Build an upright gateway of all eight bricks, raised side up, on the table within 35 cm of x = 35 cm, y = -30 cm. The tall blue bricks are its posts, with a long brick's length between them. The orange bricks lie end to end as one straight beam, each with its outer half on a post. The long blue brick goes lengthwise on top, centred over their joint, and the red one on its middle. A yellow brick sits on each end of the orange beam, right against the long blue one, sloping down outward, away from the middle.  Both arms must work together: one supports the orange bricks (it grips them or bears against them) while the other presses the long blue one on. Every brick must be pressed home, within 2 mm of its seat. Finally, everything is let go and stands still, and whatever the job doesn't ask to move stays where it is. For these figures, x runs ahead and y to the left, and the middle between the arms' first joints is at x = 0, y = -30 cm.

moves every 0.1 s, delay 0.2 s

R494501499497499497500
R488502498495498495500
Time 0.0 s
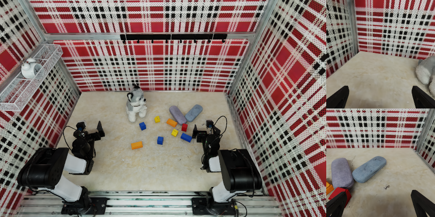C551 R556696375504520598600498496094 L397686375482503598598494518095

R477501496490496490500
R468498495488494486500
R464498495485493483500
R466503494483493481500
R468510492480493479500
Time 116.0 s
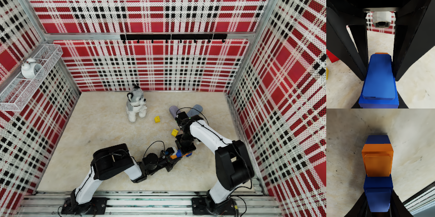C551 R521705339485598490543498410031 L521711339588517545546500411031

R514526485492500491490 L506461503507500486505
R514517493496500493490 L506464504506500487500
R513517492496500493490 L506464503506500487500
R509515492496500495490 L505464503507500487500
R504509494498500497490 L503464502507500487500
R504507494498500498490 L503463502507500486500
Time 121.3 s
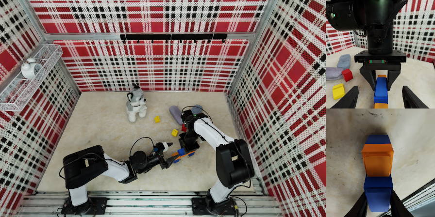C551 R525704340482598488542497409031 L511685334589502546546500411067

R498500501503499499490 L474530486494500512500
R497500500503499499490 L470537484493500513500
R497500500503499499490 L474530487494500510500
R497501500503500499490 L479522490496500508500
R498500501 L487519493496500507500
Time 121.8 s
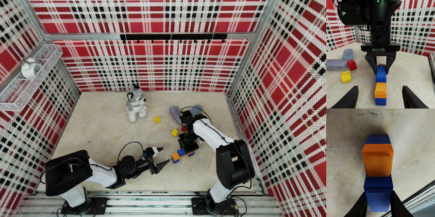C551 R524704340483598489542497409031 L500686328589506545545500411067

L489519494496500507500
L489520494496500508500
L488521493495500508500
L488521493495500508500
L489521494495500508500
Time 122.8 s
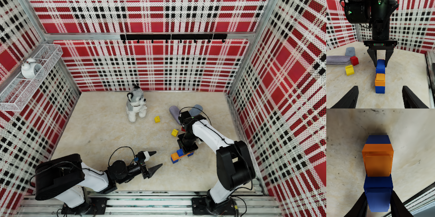C551 R524705340483598491542499409031 L492686324589505545545500411067

L496523498495500509500
L496523498495500509500
L497524498495501509500
L497523498495500509500
L498521499495500508500
L498519499496500508500
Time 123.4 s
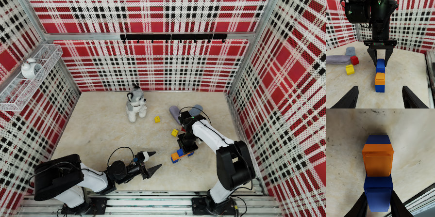C551 R524705340484598491542499409031 L492687324589505545545500411067

L498515499497500506500
L499511499498500504500
L499506500
L500503500
hold
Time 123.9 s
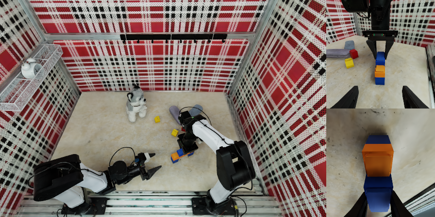C551 R524705340484598492542499409031 L491691323588512545545500411067

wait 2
R501502498499500498490
R501504496499499496490
R502507493498499494490
R502511490497499492490
R504514489496499492490
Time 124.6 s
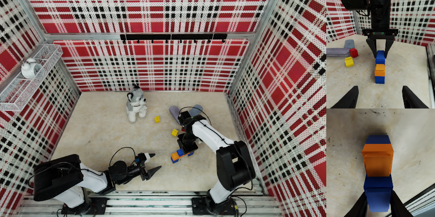C551 R524705340485599492542499409031 L491692323588513545545500411067

R506517488494500492490
R506518488493500494490
R506517488493500494490
R507517488493499494490
R506517488493499494490
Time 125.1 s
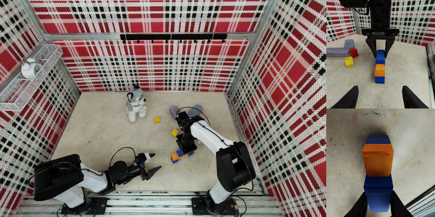C551 R523704340489599494542500409031 L491692323588513545545500411067

R504512491495500497490
R502506495497500499490
R501502497498500500490
R499499499498500502490
R500499500497500504490
R500500500496500505490
R500500499497500505490
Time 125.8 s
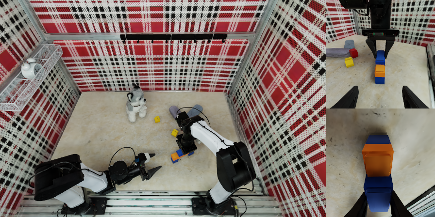C551 R523704340488599494542500409031 L491692323588513545545500411067

R499500499497499504490
R498501498497499503490
R498501498498499502490
R499501498498499502490
R499501498
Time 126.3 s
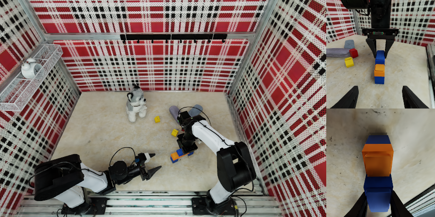C551 R523704340485599493542500409031 L491692323588513545545500411067

hold
hold
hold
hold
hold
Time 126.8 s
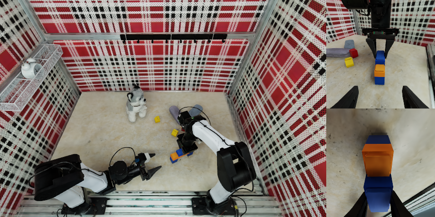C551 R523704340483598492543500410031 L491692323588513545545500411067

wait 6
R499500499
R498500498
R499502497500500498490
R500504496499500497490
R501506495498500495490
R502509493498500494490
R503510493498500494490
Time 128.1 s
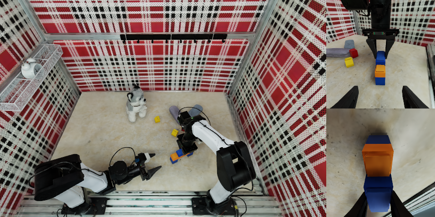C551 R523704339484598491543499410031 L491692323588513545545500411067

R504512492497500493490
R505512492497500493490
R507514491497500492490
R507516490496500491490
R507517489496500491490
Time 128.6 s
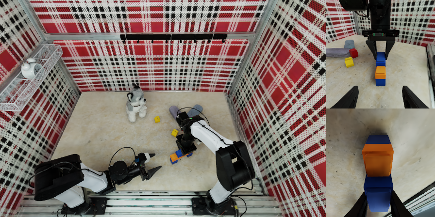C551 R522705339485598491543498410031 L491692323588513545545500411067

R507518488495500490490
R507518488495500491490
R506518488495500491490
R507518488495499492490
R507518488495499492490
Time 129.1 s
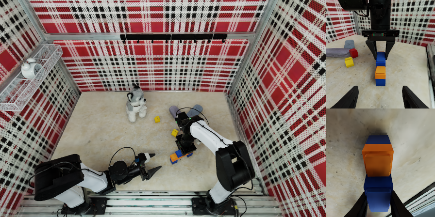C551 R522705339486599492542498409031 L491692323588513545545500411067

R507518488495499492490
R507518488495499492490
R507518488495499492490
R507518488495499492490
R507518488495499492490
R507518488495499492490
R505513491496499494490
R503508494497500496490
R502502496499500498507
R500497499500500500500
R500497499500500500540
R500498499500500500539
R500498499500500500522
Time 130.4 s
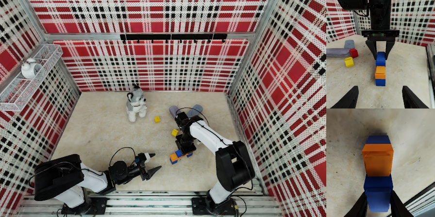C551 R522705339487599492542498409039 L491692323588513545545500411067

R500498500
R499498500
R499498501
R499498501
R499498501
R499498501
R499498501
R499498501
R499498501
R499498501
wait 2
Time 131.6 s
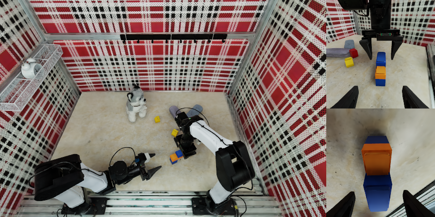C551 R522704338487599491542497409069 L491692323588513545545500411067

hold
R500490500
R500481500502500501500
R499463502503499502500
R500450502505499502500
R498459515505493500500
R497475525504487498500
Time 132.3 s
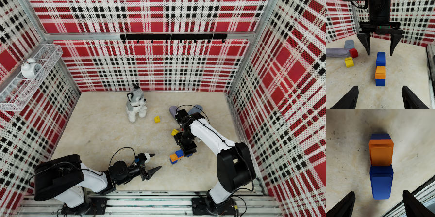C551 R521697340486599494542500409069 L491692323588513545545500411067

R499494521501487496500
R500515524499485494500
R501525527499484493500
R499526532501484493500
R498528537503484494490
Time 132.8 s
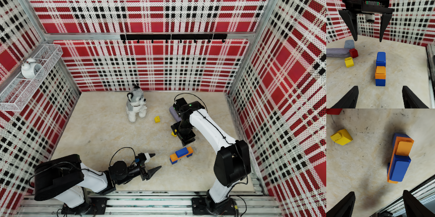C551 R518688349486599498553506416069 L491692323588513545545500411067

R497529539504483494490
R497528541504483494494
R497528540504484495500
R499526535504486495500
R501522529503488495500
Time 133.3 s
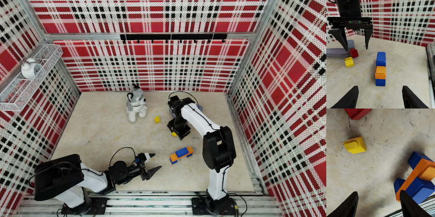C551 R515698361493600496569502428060 L491692323588513545545500411067

R502518526503490496500
R502517523502491496500
R503514516502494497500
R504514514501495497500
R504513512501496497500
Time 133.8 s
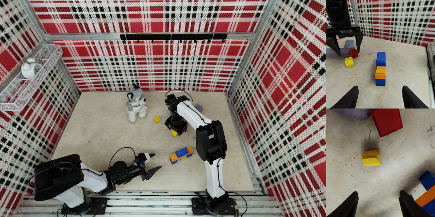C551 R514704370496600498578502438060 L491692323588513545545500411067

R503514514501496497500
R503515513500496497500
R503515513500496497500
R504514512500496497500
R505512509500497497500
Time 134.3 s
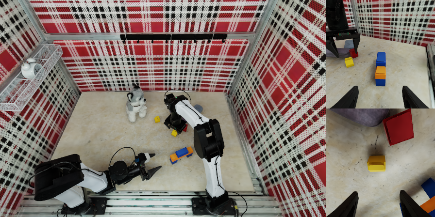C551 R513706373497600498581501442060 L491692323588513545545500411067

R506511507
R506510505
R506509505
R505509505
R505509505
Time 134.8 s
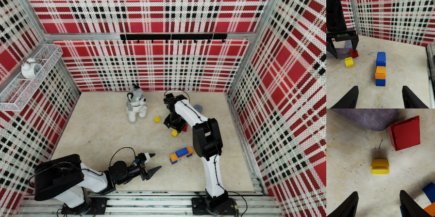C551 R513707374498600499583501444060 L491692323588513545545500411067

R505509504
R503506503
R501502502
hold
hold
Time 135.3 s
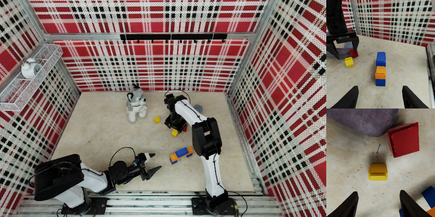C551 R514709375500600498583499444060 L491692323588513545545500411067

hold
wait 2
R500509500
R501515500
R501517499
R501519498
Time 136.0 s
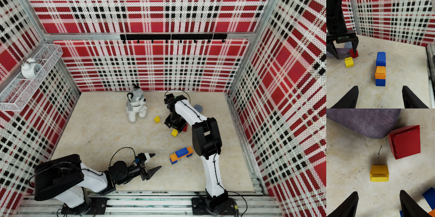C551 R514709376500600499583500444060 L491692323588513545545500411067

R501517499
R501516499500500500500
R501515499
R501512499
R500512500
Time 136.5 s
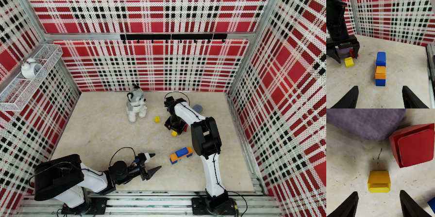C551 R514715376500600499583500444060 L491692323588513545545500411067

R501512499
R501512498
R502510497
R502507497
R502505497
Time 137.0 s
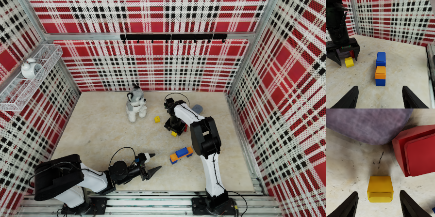C551 R514718376499600500583500445060 L491692323588513545545500411067

R502505497
R502504497
R502504497
R502504497
R501503498
R501502498
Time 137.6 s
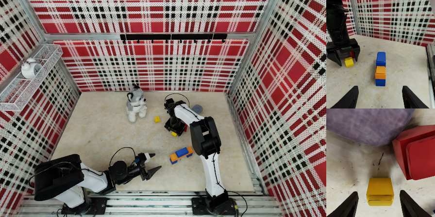C551 R514718376500600500583500444060 L491692323588513545545500411067

hold
hold
hold
hold
R500499500501500501460
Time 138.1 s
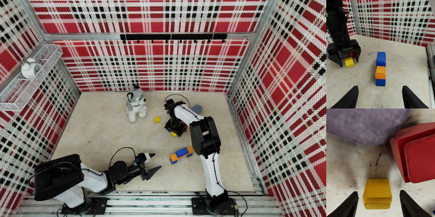C551 R515719375500600499583499444060 L491692323588513545545500411067

R500499500501500501460
R499499501501500501460
R499498501500500500469
R499498501501500501469
R499498501501500501469
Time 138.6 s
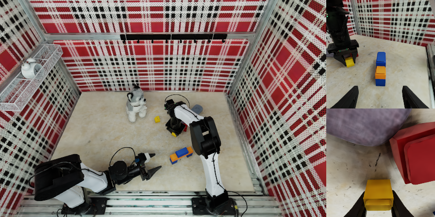C551 R515720375500600499583499445031 L491692323588513545545500411067

R499487501
R499476501502500501490
R499453500505501502490
R499431500507501503490
R496415492509504504490
R495411481508507505490
R496431466504511503490
